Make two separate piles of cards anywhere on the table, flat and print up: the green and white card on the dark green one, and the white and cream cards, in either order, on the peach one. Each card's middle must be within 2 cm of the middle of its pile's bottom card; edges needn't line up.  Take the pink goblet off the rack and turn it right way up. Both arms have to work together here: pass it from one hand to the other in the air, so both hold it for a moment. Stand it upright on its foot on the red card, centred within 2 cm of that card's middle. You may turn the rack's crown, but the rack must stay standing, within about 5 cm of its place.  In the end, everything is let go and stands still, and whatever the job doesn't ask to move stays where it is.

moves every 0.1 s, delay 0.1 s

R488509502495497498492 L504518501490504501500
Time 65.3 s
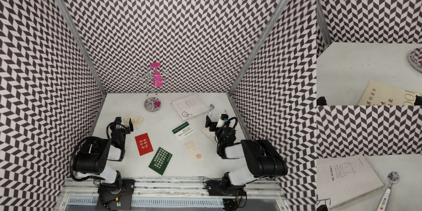C551 R589682368502510599600503497093 L437686366490512599600503509093

R475519504490494496492 L507536502479509502500
R452523506487487494480 L507537507474511501487
R436521509487482493484 L504527513474512500487
R428519509487480493476 L503519516474513499484
R426520508487480492485 L503522513472514499491
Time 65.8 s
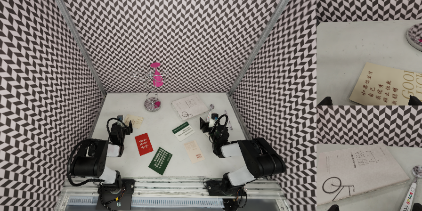C551 R573687369487521597599499514067 L437695369498534594600504501079

R425521506487480492477 L503525509469514499486
R425521505486480491484 L504525506468515498491
R425521504486480491476 L504525505466515497487
R425520504486480491484 L504526502465515497491
R425521502486480491477 L503523502466515496495
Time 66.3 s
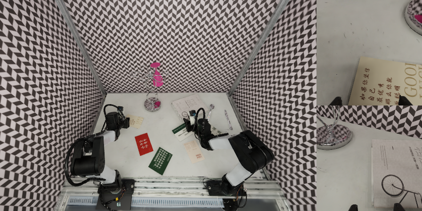C551 R541692373463535586591495542030 L436698377510561578599500487058

R425523500486480491485 L502520502467515496500
R425523497486480491482 L500516505471514495500
R425523496487480491489 L500512507475512495500
R426522495487480491500 L500508509482510496500
R426521495488480492500 L500504512488508497500
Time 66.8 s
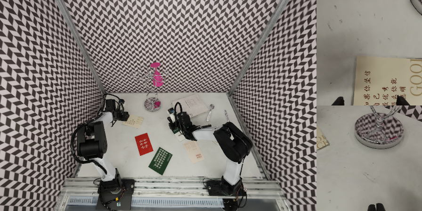C551 R509698375446550568577494564000 L434702385522582554597490476056

R426519496489480493500 L501508506492506498500
R425518496490480493500 L501513501495504498500
R430516496491482494500 L501516495496503498500
R435514495493483495500 L501516494497503498500
R448511495495486497500 L501513495497502498500
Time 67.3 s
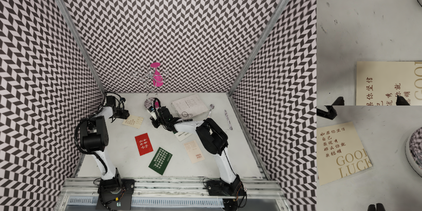C551 R481701377436557552561497579000 L434704388524585546595488472056

R457507497497489499500 L501510496498502498500
R475511496498493499500 L501507498
R487515496499496500500 L501505498
R497519496498498499500 L501504498
R500519498497499499500 L501504498499501499500
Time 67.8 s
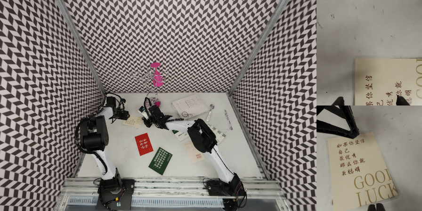C551 R466704378431558543552498586000 L434706387525586545595487472056

R500516498 L501503498
R500512498 L501503499
R500508498 L500502499
R499507498
R499507498
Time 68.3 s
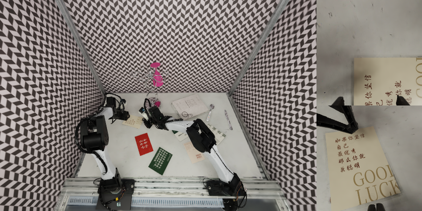C551 R466707378432559542552498586000 L434707387526586544595486471056

R499507498
R500506498
R500505499
R500503499
hold
hold
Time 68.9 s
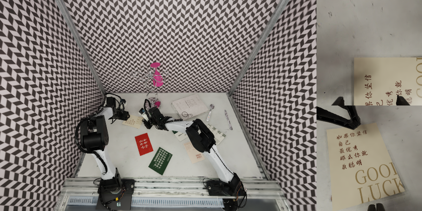C551 R465708377431560541550499586000 L434707387526586544595486471056

hold
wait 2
R498509499 L500510502
R496518499501501501500 L500519505501500500500
R497522499 L500523505
R498523499 L500520504
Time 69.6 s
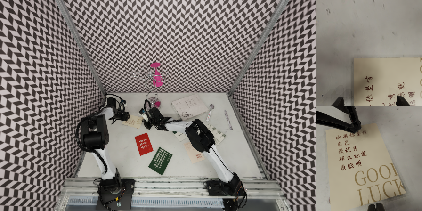C551 R465711377431559541550499586000 L434711387526586543595485472056

R498516500 L500513505503500500500
R497509501 L500509506504500500500
R498509500501501500500 L500509505503499500500
R499513499 L500514501500498500500
R500513498 L505512498
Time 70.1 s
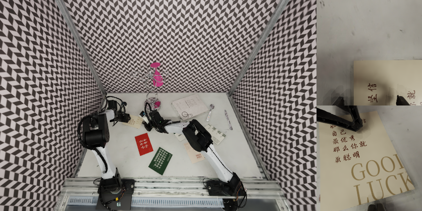C551 R465716378430558542551499586000 L434715388526585545595486471056

R501513497 L509510494498497500500
R502513496498501497500 L512509491497498500500
R502513496498501496500 L514508489496497500500
R503513496498501496500 L517507487495498501500
R502512495497500496500 L520506485494498500500
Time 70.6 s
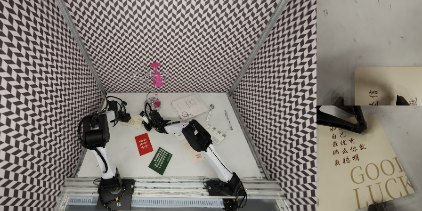C551 R464716378429556543551499586000 L435715390526583549595487472056

R502512495497500497500 L521507481493499500500
R503512495497500497500 L520507478491499499500
R503512495497500497500 L516503478491499498500
R503511495497500497500 L513498479490499497500
R503511496497500497500 L515490479490500493500
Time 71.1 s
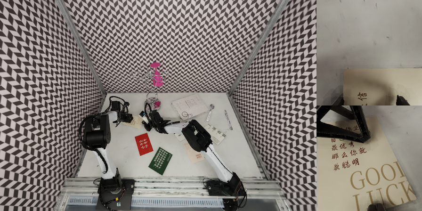C551 R464716378429556543551498586000 L439715388525584548595488471056

R502510496498500497500 L517482478489501490500
R502510496498500497500 L521474481489502485500
R502510496498500497500 L525466485491503479500
R502510496498500497500 L528463489492503474500
R502510496498500497500 L529464490493504470500
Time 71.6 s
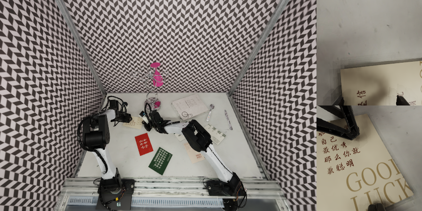C551 R464716378429556543551498586000 L438713385530586541595479475056

R502509496498499498500 L528467491493504468488
R502510496498499498500 L527473491492504467488
R502509496498499498500 L527479490490504467486
R502509496498500498500 L527485489489505467492
R502509497498500498500 L528486487488505467490
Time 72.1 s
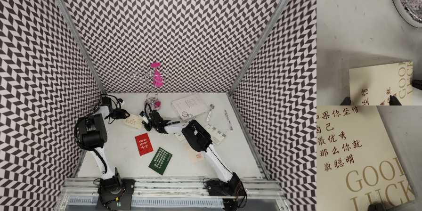C551 R464716378430556543551498586000 L437704386551576539586454477040

R502509496498500498500 L529485486488506466494
R502509496498499498500 L527487488489505468491
R502509496498499498500 L525489490490505471493
R504511494496499496500 L515489493493503481470
R506513493495499495500 L511485495496502488473
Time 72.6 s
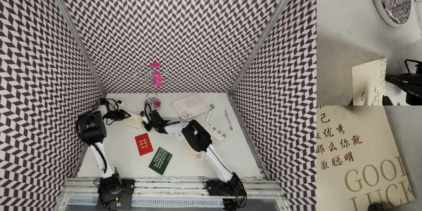C551 R464716378430556544551498586000 L442704384574560529566427483019

R510498491495499495500 L509471494497501490490
R514483488495499495500 L505470494497502495500
R515476488496499495500 L503468497499501496500
R514471490497499497500 L502468501501501495500
R509467496 L501474500501500496500
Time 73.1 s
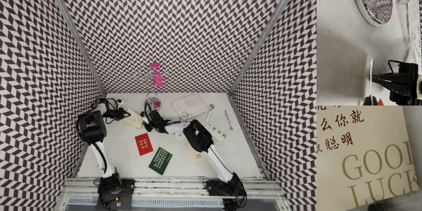C551 R466716375432562541551499586000 L444698383581553526557419485001

R505462501502500502500 L500476501501500496500
R503459503504500504500 L501478502502500497500
R501456504505500505500 L501479503502500497500
R501454506505500506500 L501480503502500497500
R499452507506500507500 L501480503502500497500
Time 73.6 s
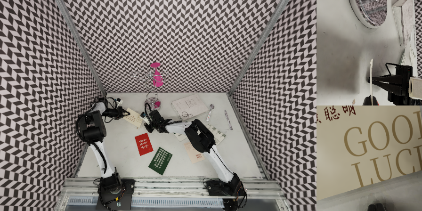C551 R469717373435566538551501586000 L444694384582551526556418486001

R499449508507500507500 L501481503502500497500
R498448508507500508500 L501484502501500497500
R497449509508500508500 L501485501
R496448510508500509500 L501487501
R496448511508500509500 L501488500
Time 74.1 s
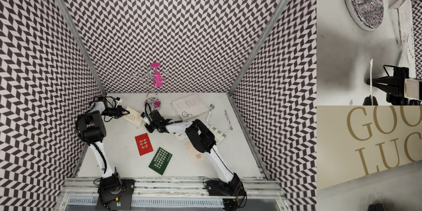C551 R470717372436568537551501586000 L443692384582550527555418485001

R495448511508500509500 L502488501
R495449511508500509500 L502488501
R494449511509500509500 L502490501
R493451512509500509500 L502493500
R493458511508500509500 L501495499
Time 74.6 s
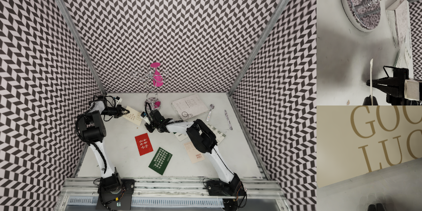C551 R470713372436567537551501586000 L444691385583549527553417485001

R494472509506500507500 L501496500
R495487505504499504500 L500497500
R498498503 L500497501
R499502502 L500497500
R500503501 L500497501
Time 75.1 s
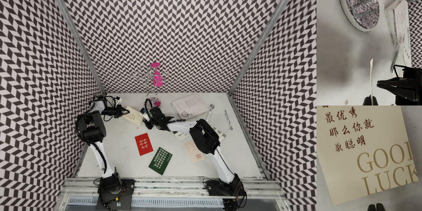C551 R468703374431560541550499586000 L444690384584548527553416486001

R500503501 L500497500
R501503501 L500498500
R501504501 L500498500
R501504501 L500498500
R501503501
R501503501
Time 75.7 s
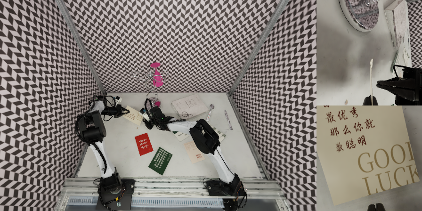C551 R468703374431559541550499587000 L444690385583548527553416485001

R500503501
R500503500
R500503500
R500503500
R516507496493502496514 L510502496501502503500
R533511492487504492508 L520504493501504505500
R557506489482508489513 L538504482500508505500
R575496487480510488505 L555507473498512506500
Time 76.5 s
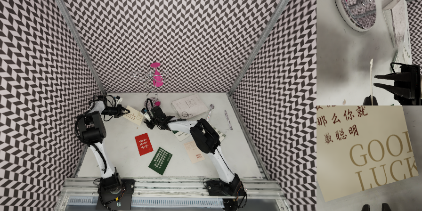C551 R472706374434564539552501586010 L446688383583548527554417482001

R581481486481512489516 L564509467496513505500
R580474485483512491511 L564510466495512504500
R580478482483512491516 L561509468495511503500
R581488477481512490510 L559509470495510502500
R581492476481511489516 L560509471495510502500
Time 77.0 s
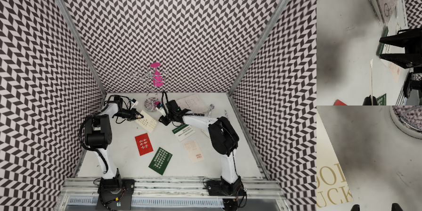C551 R502699374448578536565509575032 L473687370586550508550418472001

R581492475481511490511 L561509470494509501500
R580490474482511490516 L561509470494509501500
R580489472483511491510 L561508470495509501500
R579488472484511491505 L560509471496509501500
R578488471484512492500 L561510471496508501500
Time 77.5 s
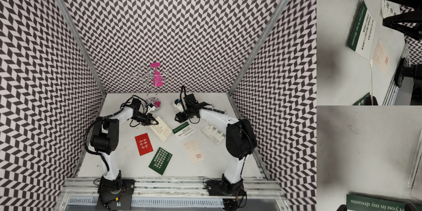C551 R534693373462587530579514559055 L498687356587549490543416467001

R577488473484512492500 L561510472497508501500
R577487474485513492500 L562509473498507501500
R571485478488512493500 L563510474498507501500
R565482481491511494500 L563512474498506501500
R551483483493509495500 L564514475498506501500
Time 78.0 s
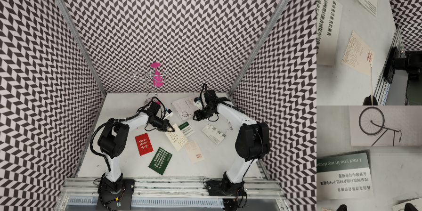C551 R564689370474594524591515540055 L524686341585546474535415461001

R539485484495507495500 L565516476498506500500
R521489484496503496500 L561515478499505500500
R509491485497501497500 L557514479499504500500
R503491487498499498500 L546514483500503500500
R502491488 L538513486501502500500
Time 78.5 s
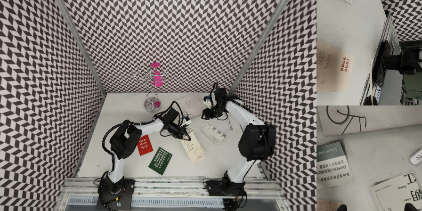C551 R576687369478595522594514532055 L546687327581544461527413459001

R502491489 L521519499
R502491490 L509524510501499501500
R501493492 L502527516500497502500
R499498495499501500500 L499528515499497503500
R498501497 L500522512500497502500
